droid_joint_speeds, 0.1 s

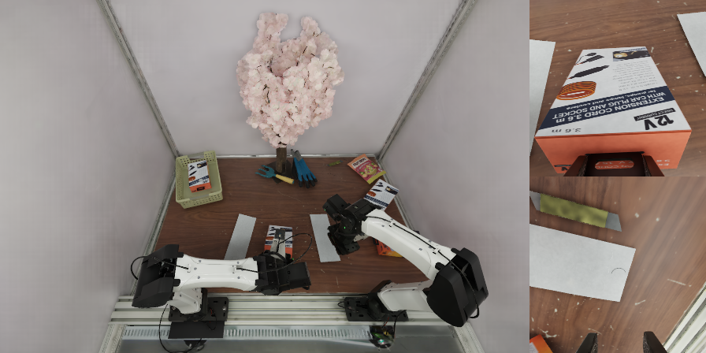R joints 32 77 58 -71 0 104, 180 -191 112, -1 -1 -100, -95 -31 1, 35. L joints -84 84 57 -47 -42 -66, 148 29 134, 68 -11 -73, -18 -98 -2, 39. Camera -120 59 887, 64 2 -77, 0 -100 -2

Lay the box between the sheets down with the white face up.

[0.00, 0.00, 0.00, 0.00, 0.00, 0.00, 0.62, -0.26, 0.18, -0.28, 0.20, -0.03, -0.35, 0.61]
